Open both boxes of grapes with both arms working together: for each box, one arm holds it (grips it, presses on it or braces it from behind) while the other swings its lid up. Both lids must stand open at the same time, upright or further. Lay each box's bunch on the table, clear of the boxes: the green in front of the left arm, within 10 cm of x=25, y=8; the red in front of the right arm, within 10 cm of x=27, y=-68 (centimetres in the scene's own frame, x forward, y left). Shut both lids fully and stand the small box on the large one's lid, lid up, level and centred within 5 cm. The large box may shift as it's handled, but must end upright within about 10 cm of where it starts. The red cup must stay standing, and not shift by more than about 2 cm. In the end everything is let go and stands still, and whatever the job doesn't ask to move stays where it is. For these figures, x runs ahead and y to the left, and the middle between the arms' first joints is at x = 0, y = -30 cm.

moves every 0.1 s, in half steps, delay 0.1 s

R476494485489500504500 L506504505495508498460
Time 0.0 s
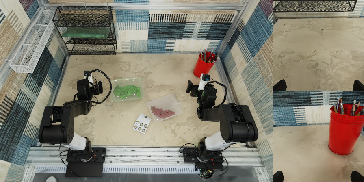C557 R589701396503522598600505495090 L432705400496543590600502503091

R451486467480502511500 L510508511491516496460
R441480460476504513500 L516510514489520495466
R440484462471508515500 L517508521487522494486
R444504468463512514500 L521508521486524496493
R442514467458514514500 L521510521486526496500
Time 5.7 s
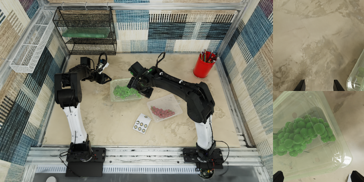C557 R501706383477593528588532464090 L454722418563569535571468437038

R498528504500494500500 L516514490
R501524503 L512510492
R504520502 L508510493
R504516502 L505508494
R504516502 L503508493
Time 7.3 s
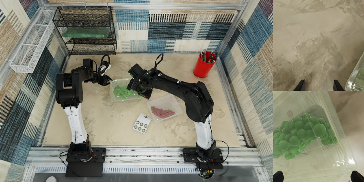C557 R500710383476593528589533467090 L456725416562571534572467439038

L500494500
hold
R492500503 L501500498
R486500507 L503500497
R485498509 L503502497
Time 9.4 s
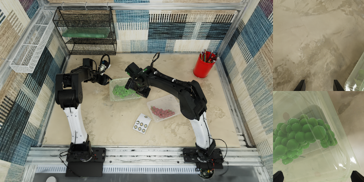C557 R498712385481595525590528465091 L455724417560571537573471439038

R478488510507498510500 L514502489495504496500
R479488508505498509500 L513502491495504496500
R479488508505498509500 L513502491497504497500
R479488508505498509500 L513502491497504497500
R481488509505498509500 L512502492497504497500
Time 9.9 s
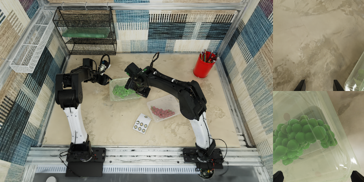C557 R498712385481595526590527465091 L455724417560571537573470439038

R481488509505498509500 L513502491497504497500
R481488509505498509500 L513502491497504497500
R481488509505498509500 L512502492497504497500
R481488509505498509500 L512502492497504497500
R481488509505498509500 L513500491497504497500
R481488509505498509500 L512500492497504497500
R484484506505498509500 L513500491497504497500
R489478506505498509500 L515500491497504497500
R489468506504498506500 L516498490497504497500
R489458506502498505500 L516498490497504497500
R490450507 L516498490497504497500
R490450508502498505500 L516496490
R490452508 L516496490
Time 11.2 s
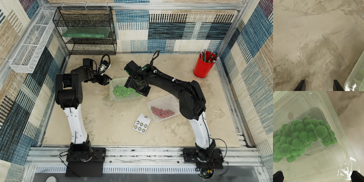C557 R498708386483595526590526464091 L455724417560571537573470439037

R490456508501498503500 L518494490
R491460509 L518494490
R491464509499498502500 L518494490
R507466499 L504498500
R525468489 L491500509
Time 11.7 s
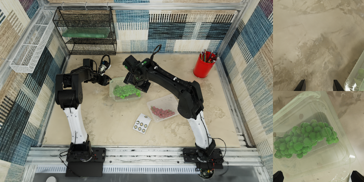C557 R498700387484595527590525464091 L456724416560571537573470439037

R536468479502500510500 L491500509
R545456470505504513500 L492500512
R539456454513512524500 L491502516
R535464443519520531500 L484502521
R527486435522524534500 L476504529507496503500
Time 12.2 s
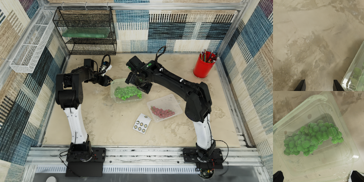C557 R499697384476591532587535466091 L459723413564571531570464438037

R524498443519526531500 L465506534510494507500
R526502468515526520500 L463508534510494507500
R529504485514528517500 L466512526507494508500
R534508489515528516500 L472512518506494507500
R541514483512528512500 L483506512504496506500
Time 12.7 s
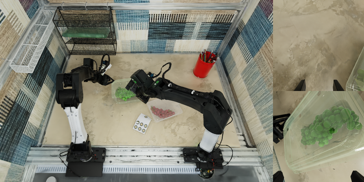C557 R495696375459578547572559465091 L457723415564569532570465437037

R543510487508522506500 L492502507502498505500
R541508492507522503500 L496502505
R543512493507522503500
R544522489507524503500 L498504499
R543526487507524503500 L501504498
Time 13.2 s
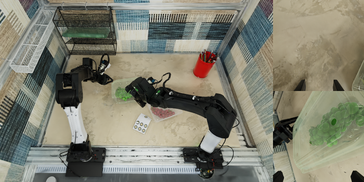C557 R493696373453568557561571465091 L456723417562570534571468438037

R547520493504520500500
R550514496502516495500
R553508500500514491500
R554512496497512488500
R558520493494510484500
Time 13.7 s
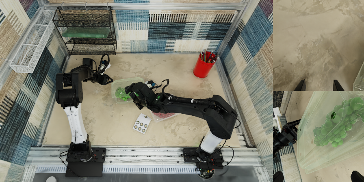C557 R492696373451561562553578465091 L456724417562571534571468438037

R559524492493510481500
R553524494493508481500
R543528493492506483500
R532532493491504485500
R525530494492502488500
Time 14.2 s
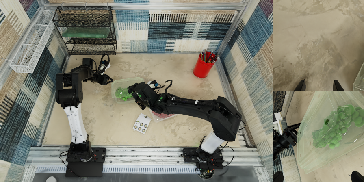C557 R496696372454562564553577464091 L456724417562571534571468438037

R513518495495500491500
R505508498
hold
hold
hold
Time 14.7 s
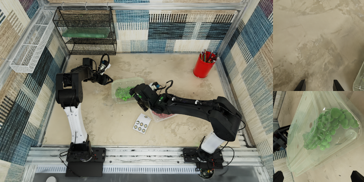C557 R499699371458566562557573461091 L456724417562571534571468438037

R497496501
R497498501
R497496501
R497496501
R497498501
R497496501
R497498501
R489494510505502509500 L502500496
R481492518510504516500 L503500493500498500500
R475498530511506518500 L505500489
